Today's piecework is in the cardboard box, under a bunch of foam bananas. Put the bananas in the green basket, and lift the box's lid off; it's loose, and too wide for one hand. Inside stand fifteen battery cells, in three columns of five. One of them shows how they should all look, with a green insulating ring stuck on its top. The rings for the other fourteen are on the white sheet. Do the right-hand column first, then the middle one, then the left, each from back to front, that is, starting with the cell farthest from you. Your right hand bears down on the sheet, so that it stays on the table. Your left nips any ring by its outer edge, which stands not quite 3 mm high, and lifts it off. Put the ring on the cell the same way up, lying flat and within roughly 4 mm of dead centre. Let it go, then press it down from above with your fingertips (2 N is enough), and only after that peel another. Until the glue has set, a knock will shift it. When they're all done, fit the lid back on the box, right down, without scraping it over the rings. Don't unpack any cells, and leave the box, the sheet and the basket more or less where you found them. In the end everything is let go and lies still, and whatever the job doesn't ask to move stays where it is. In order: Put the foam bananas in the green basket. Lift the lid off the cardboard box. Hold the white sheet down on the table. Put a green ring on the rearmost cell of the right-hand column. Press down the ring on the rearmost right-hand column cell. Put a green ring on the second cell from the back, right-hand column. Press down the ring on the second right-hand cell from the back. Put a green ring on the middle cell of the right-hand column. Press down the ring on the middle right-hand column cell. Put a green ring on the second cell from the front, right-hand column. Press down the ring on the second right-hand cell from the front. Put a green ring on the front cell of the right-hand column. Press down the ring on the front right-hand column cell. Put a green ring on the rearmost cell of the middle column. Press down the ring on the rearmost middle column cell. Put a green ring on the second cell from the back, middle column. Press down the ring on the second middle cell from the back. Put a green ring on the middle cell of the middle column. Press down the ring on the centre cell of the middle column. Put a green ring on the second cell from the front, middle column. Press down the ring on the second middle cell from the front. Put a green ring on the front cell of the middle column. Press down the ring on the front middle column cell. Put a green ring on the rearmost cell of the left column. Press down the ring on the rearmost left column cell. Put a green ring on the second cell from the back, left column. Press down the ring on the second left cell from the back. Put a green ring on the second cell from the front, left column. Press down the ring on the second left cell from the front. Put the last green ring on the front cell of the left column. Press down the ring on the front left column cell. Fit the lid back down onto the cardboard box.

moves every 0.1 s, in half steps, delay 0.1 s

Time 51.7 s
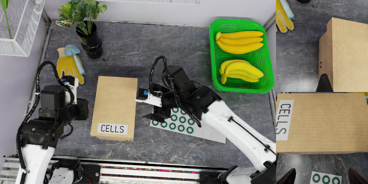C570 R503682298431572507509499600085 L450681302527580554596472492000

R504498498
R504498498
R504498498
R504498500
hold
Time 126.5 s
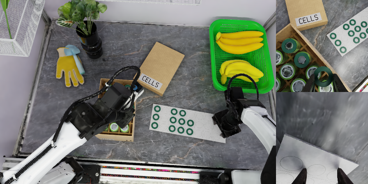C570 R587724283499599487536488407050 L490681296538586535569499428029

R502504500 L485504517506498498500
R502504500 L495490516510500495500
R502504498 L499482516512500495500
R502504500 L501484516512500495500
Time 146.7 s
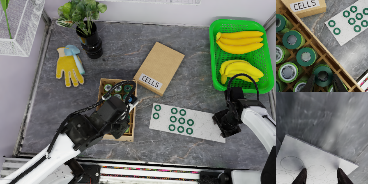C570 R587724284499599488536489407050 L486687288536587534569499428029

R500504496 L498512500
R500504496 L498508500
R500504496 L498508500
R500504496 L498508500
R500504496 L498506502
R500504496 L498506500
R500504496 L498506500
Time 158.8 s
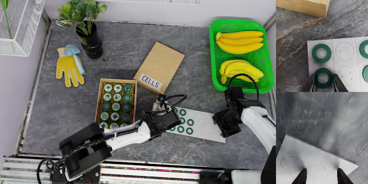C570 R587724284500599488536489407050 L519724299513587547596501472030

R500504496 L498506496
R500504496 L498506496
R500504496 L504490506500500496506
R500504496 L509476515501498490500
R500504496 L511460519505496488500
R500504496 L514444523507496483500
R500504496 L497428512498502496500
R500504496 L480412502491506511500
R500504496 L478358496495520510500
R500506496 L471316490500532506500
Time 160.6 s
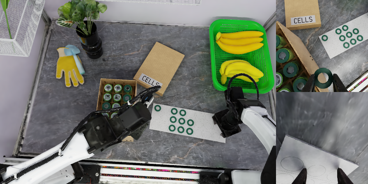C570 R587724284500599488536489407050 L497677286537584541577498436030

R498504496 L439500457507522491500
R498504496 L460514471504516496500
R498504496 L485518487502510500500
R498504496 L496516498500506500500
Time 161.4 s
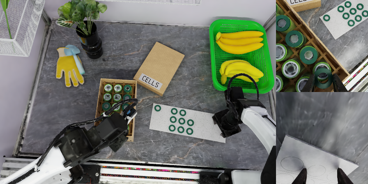C570 R587724284500599488536489407050 L485685278536587535570499429029

R498504496 L508478505507502487500
R498504496 L508478505507502487500
R498504496 L508478505507502489500
R498504496 L506482506507502489500
R498504496 L506488506506502494500
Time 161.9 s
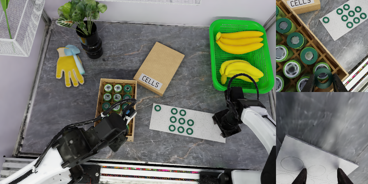C570 R587724284500599488536489407050 L485683279539585536570498428029

R498504496 L504494504
R498504496
R498504496
R498504496
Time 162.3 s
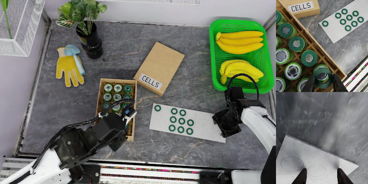C570 R587724284500599488536489407050 L486682279541583537569498428029

R498504496
R498504496 L500512500496500504500
R498504496 L500520500494500506500
R498504496 L500520500495500508500
R498504496 L498522500495498508500
R498504496 L498520502495498508500
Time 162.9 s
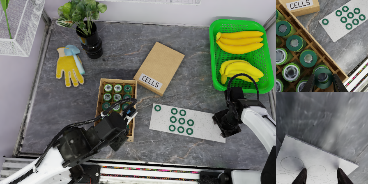C570 R587724284500599488536489407050 L486684279539585536569499428029

R498504496 L498522502495498508500
R498504496 L498520502494498506500
R498504496 L498514500496498506500
R498504496 L498510500
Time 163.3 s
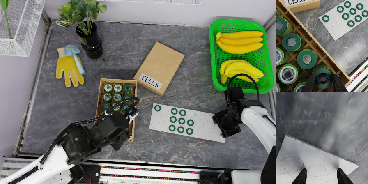C570 R587724284500599488536489407050 L486687279536587534569499428029

R498504496 L498512500496500504500
R498504496 L498514498496500506500
R498504496 L498514498496500506500
R498504496 L498510500
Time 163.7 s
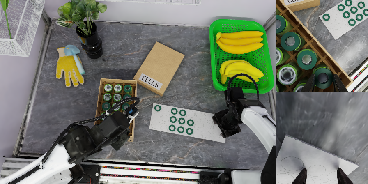C570 R587724284500599488536489407050 L486687279536587534569499428029

R498504496 L496512498496498504500
R498504496 L496512498496500504500
R498504496 L496512496496498506500
R498504496 L496512496496500506500
R498504496 L496510496496498504500
R498504496 L496510496
R498504496 L500500500500500502500
R498504496 L504490504504500498500
R498504496 L504490504502498498514
R498504496 L504490502502498498507
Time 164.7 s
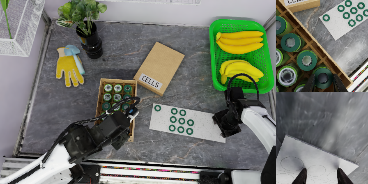C570 R587724284500599488536489407050 L486687280536587534569499428034

R500504496 L502490502
R498504496 L502488502
R498504496 L502486504
R498504496 L502486504
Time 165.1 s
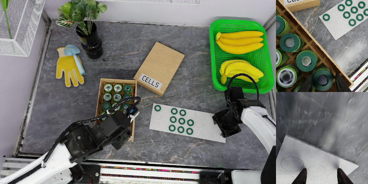C570 R587724284500599488536489407050 L486688280536587533569499428037

R498504496 L502486504
R498504496 L500452504511498485500
R498504496 L500418502518498475500
R498504496 L500424502516500477500
R498504496 L498450500511500485500
R498504496 L498486500502500496480
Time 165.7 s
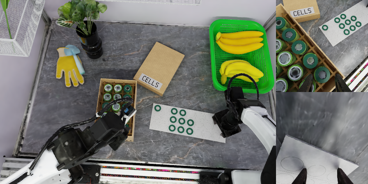C570 R587724284500599488536489407050 L486677280545579540569497428037

R498504496 L500502498498500502480
R498504496 L500502498500500502489
R498504496
R498504496
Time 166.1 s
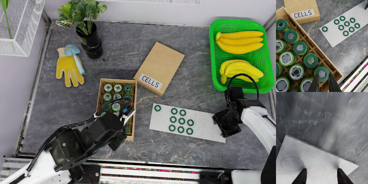C570 R587724284500599488536489407050 L486678280544580540570497428017

R498504496
R498504496 L500518498496502504500
R498504496 L498534496491502511500
R498504496 L498548496489502515500
R498504496 L496556494487502517500
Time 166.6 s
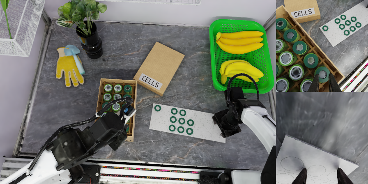C570 R587724284500599488536489407050 L486679280543581539570498428017

R498504496 L494548494489502515500
R498504496 L494538494491502511500
R498504496 L494528494493502509500
R498504496 L494526494494502506500
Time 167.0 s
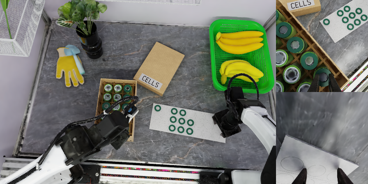C570 R587724284500599488536489407050 L486684280538585536570499428017

R498504496 L493528492492502507500
R498504496 L491530493492502507500
R498504496 L493526492494502506500
R498504496 L493522492494502506500
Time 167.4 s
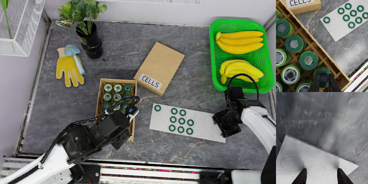C570 R587724284500599488536489407050 L486685280536586535570500428017

R498504496 L495518492496502504500
R498504496 L494518494
R498504496 L494516494
R498504496 L494516494
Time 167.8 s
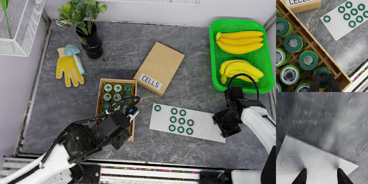C570 R587724284500599488536489407050 L486687280535587534570500428017

R498504496 L496512494
R498504496 L496512494
R498504496 L496512494
R498504496 L496512496
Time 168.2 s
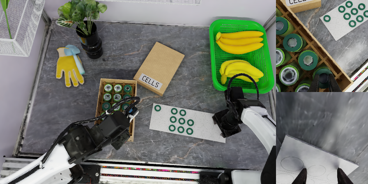C570 R587724284500599488536489407050 L486687280536587535570500428017

R498504496 L496512494496500504500
R498504496 L496510494496500504500
R498504496 L500488502504500498500
R498504496 L503464510511498489500
R498504496 L503444508515498483500
R498504496 L502424506518498477500
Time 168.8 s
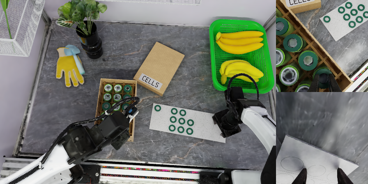C570 R587724284500599488536489407050 L486686280537586535570499428017

R498504496 L509414509516496479521
R498504496 L519410517513492481521
R498504496 L564422553511486483512
R498504496 L605442584509480483500
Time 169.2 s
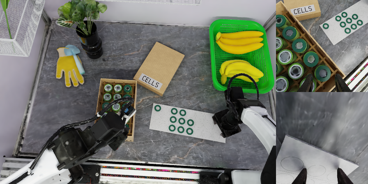C570 R587724284500599488536489407050 L487678280542582539570498429037

R498504496 L633462608507476485500
R498504496 L646472621507472485500
R498504496 L648476623510468477500
R498504496 L650474625516462471500
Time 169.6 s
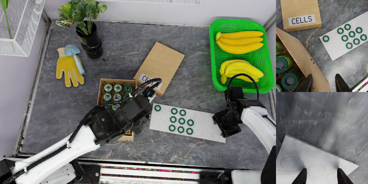C570 R587724284500599488536489407050 L506682296534585539578498437037

R498504496 L622518603514460471500
R498504496 L596558581512458473500
R498504496 L558584548510460479500
R498504496 L536596529509464483500
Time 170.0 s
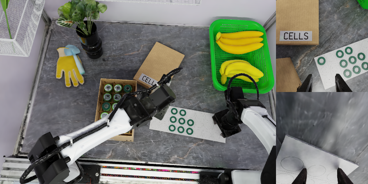C570 R587724284500599488536489407050 L520695307531584545587495451037

R498504496 L524590520505470490500
R498504496 L519578519505476492500
R498504496 L520558521506482496500
R498504496 L517550517504488500500
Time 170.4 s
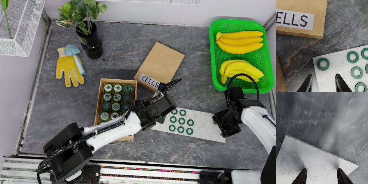C570 R587724284500599488536489407050 L519712306524586545591496460037

R498504496 L519532517504492500500
R498504496 L517522515506494500500
R498504496 L517504515508496497500
R498504496 L519492515510496495500
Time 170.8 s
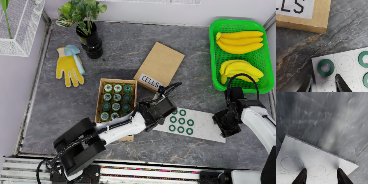C570 R587724284500599488536489407050 L518721306519588543592498462037

R498504496 L517488515510496495500
R498504496 L517488515508496495500
R498504496 L515488515508496495500
R498504496 L515488515508496495500
R498504496 L515488513508496495500
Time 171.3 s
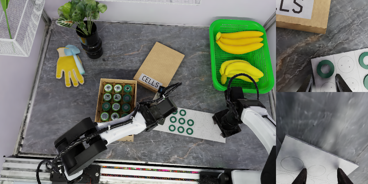C570 R587724284500599488536489407050 L519721306519588544593499462037

R498504496 L515486511506496496500
R498504496 L515486509506498496500
R498504496 L511488507
R498504496 L504494504
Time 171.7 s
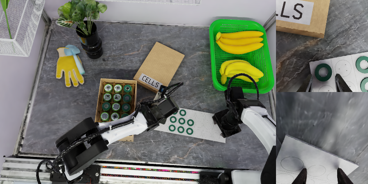C570 R587724284500599488535489407050 L521720308520586547593498463037

R498504496
R498504496
R498504496
R498504496 L498508500498500500500
R498504496 L498516500496500502500
R498504496 L496522500496500504500
R498504496 L496528498494500506500
R498504496 L496522500496500504500
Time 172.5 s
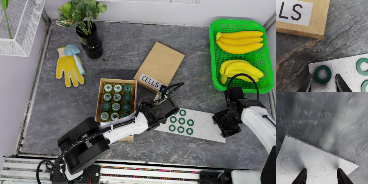C570 R587724284500599488535489407050 L521721308519587546593499463037

R498504496 L498514500
R498504496 L498512500496500502500
R498504496 L498514498
R498504496 L498514498
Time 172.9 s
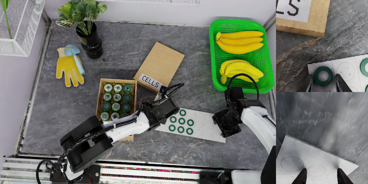C570 R587724284500599488535489407050 L521723308518587546593500463037

R498504496 L496512498
R498504496 L496508498
R498504496 L496508498
R498504496 L496508498
R498504496 L496508498
R498504496 L496508498
R498504496 L496508496
R498504496 L498508496
R498504496 L498508496
R498504496 L498508496
R498504496 L498508496
R498504496 L498508494
R498504496 L498506496
R498504496 L498506496
R498504496 L496506496
R498504496 L496506496498500502487
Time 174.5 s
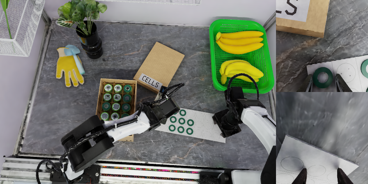C570 R587724284500599488535489407050 L521724308518587546593500463037

R498504496 L496506496498500502487
R498504496 L496506496498500502493
R498504496 L496506496
R498504496 L496506496
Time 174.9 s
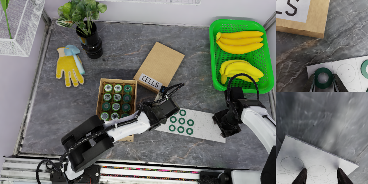C570 R587724284500599488535489407050 L521724308518587546593500464030

R498504496 L496506496
R498504496 L501490510502498500506
R498504496 L504474522506496496500
R498504496 L506458526507496491500
R498504496 L508442529511494489500
R498504496 L493428515502500502500
R498504496 L480414500493506515500
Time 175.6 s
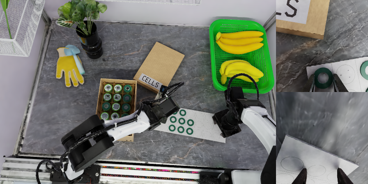C570 R587724284500599488535489407050 L521724308518588545593499464030

R498504496 L472366500495520514500
R498504496 L464328501499532510500
R498504496 L452296506508542501500
R498504496 L447280512515548493500
